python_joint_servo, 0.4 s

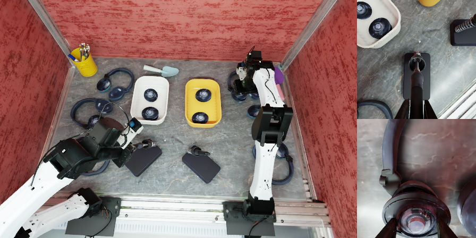R joints -2 145 134 -68 -3 -12, 532 -311 44, 18 4 -98, 19 -98 0, 43. L joints -39 58 62 -63 1 2, 187 147 211, 38 -34 -86, -66 -75 -1, 16. Camera -26 -18 901, 43 0 -90, 3 -100 1
right.servo_j([-0.033, 2.534, 2.342, -1.192, -0.051, -0.204])
right.gripper.move(0.043)
left.servo_j([-0.687, 1.015, 1.081, -1.098, 0.013, 0.027])
left.gripper.move(0.016)

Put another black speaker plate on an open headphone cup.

right.servo_j([-0.033, 2.538, 2.342, -1.192, -0.051, -0.203])
right.gripper.move(0.025)
left.servo_j([-0.692, 1.025, 1.083, -1.092, 0.008, 0.014])
left.gripper.move(0.000)
